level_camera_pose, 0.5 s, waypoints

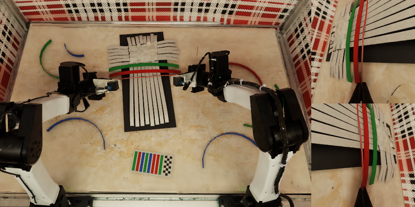R 108 816 478, -66 57 48, -1 -65 76, 1. L -173 813 449, 57 58 59, 14 63 -76, 1. Camera 859, 1 92 40, 100 -1 0
R527704369434557548499435576001 L457703362557558559514563424001

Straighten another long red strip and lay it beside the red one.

R527705370432556547499435576000 L457705363557556560514565426000
